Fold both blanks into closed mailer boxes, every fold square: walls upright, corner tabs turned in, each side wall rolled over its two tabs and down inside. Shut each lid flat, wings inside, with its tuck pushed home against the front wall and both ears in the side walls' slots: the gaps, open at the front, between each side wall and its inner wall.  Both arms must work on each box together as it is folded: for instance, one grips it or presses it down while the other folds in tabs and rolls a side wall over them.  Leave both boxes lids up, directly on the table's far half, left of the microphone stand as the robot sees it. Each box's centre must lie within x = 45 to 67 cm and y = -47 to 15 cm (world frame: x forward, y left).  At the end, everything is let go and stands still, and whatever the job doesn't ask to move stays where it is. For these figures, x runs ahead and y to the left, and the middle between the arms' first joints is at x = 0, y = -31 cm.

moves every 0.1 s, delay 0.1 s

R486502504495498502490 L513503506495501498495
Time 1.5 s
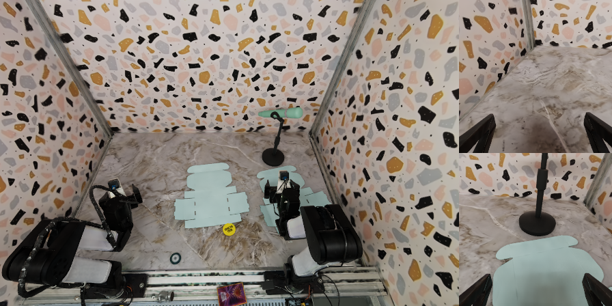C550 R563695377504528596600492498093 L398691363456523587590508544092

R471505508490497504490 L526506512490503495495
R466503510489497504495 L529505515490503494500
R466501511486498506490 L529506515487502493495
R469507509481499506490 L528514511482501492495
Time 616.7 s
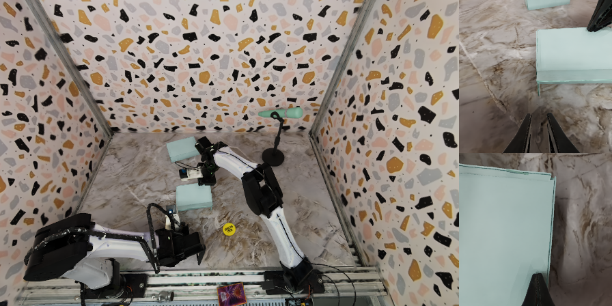C550 R476706378460592497477494597000 L458701335484555582598502518016

R503503494497500499500 L501494502
R503503494497500499500 L500496501
R503503494497500498500
R503503494497500498500
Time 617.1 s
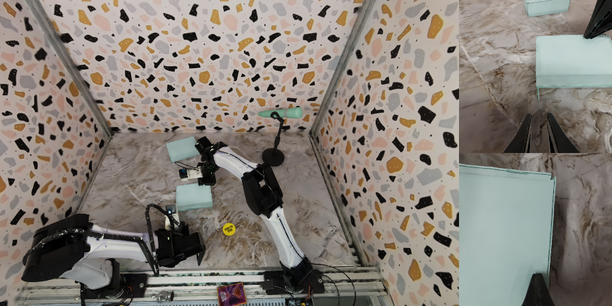C550 R476706378460592497477494597000 L458700335484553583598501518016

R503503494497500499500
R503503494497500498500
R503503494497500498500
R503503494497500498500 L515500502499500500508
R503503494497500498500 L530500504499501500508
R503503494497500498500 L540501506
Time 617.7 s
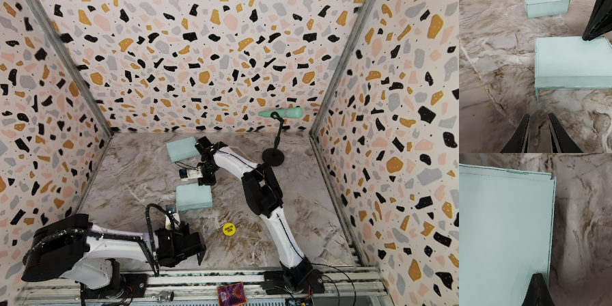C550 R476706378460592497477494597000 L462698336485553583598500518023

R503503494497500498500 L541505505499501502505
R503503494497500499500 L539506505499500502505
R503503494497500499500 L530506503499500503500
R503503494497500498500 L527506503499500503500
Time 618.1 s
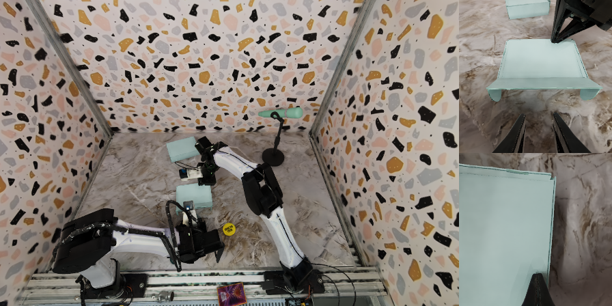C550 R476706378460592497477494597000 L478698338487553583599498517028

R503503494497500498500 L523506503499500504500
R503503494497500498500 L522506503499500504500
R503503494497500499500 L516507502499500504500
R503503494497500498500 L512507501499500504508
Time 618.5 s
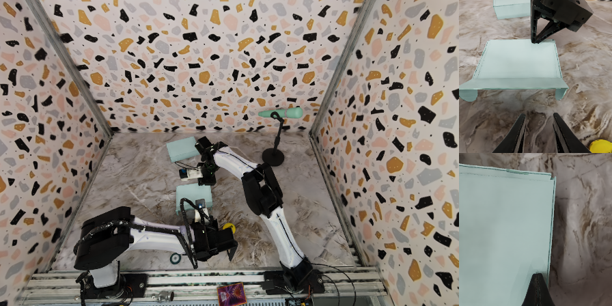C550 R476706378460592497477494597000 L486698339487554583599498516028

R503503494497500498500 L510508501499499504508
R503503494497500498500 L510508501499500504505
R503503494497500498500 L508508501499500504500
R503503494497500498500 L506508500499500504500
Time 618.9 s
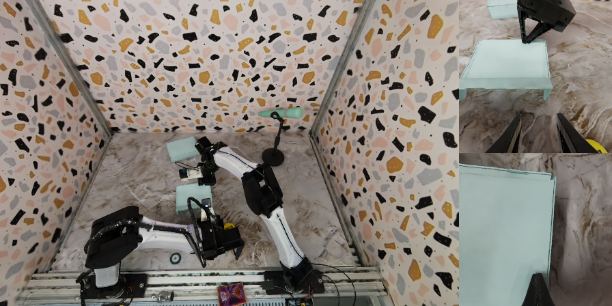C550 R476706378460592497477494597000 L490698340487554583599498516036

R503503494497500499500 L506508500499500504500
R503503494497500499500 L506508500499500504500
R503503494497500498500 L505508500499500504500
R503503494497500498500 L502508500499500504500
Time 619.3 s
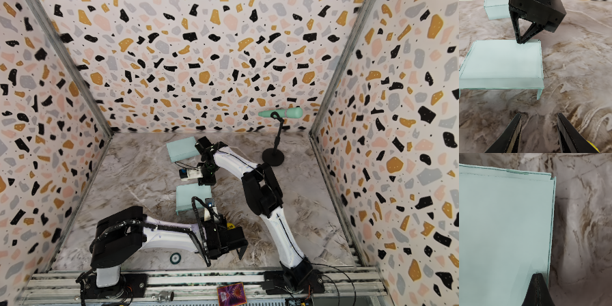C550 R476706378460592497477494597000 L493697340487554583599499516036

R503503494497500498500 L500509500500500504500
R503503494497500498500 L498509500499500503500
R503503494497500499500 L498509500499500503500
R503503494497500499500 L498509499499500503500
R503503494497500498500 L498509499499500503500
R503503494497500498500 L499508500499500503500
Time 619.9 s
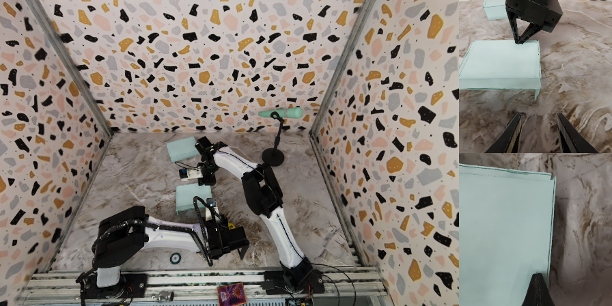C550 R476706378460592497477494597000 L493698340486554583599500516036

R503503494497500499500 L499506500
R503503494497500499500 L499503500
R503503494497500498500
R503503494497500498500
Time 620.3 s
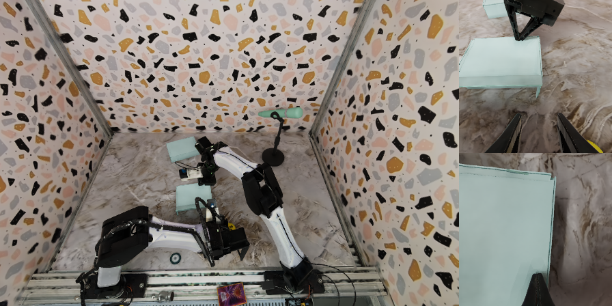C550 R476706378460592497477494597000 L493700340485554583599502516036

R503503494497500499500
R503503494497500499500
R503503494497500498500 L499508513500499499493
R503503494497500498500 L498515525501497498493
R503503494497500498500 L498519529501497498493
R503503494497500499500 L496520528
R503503494497500498500 L498515519
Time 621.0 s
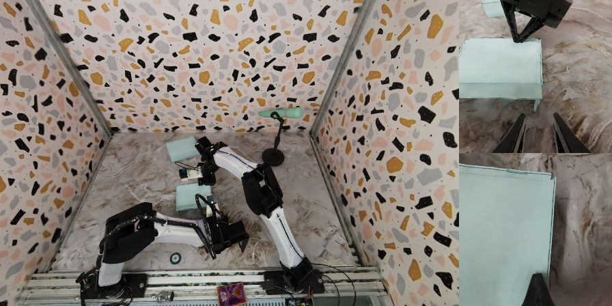C550 R476706378460592497477494597000 L492704347482553583598501520027

R503503494497500498500 L501511514
R503503494497500499500 L502508509499501499485
R503503494497500499500 L502507505499501499485
R503503494497500498500 L501506503499501499481
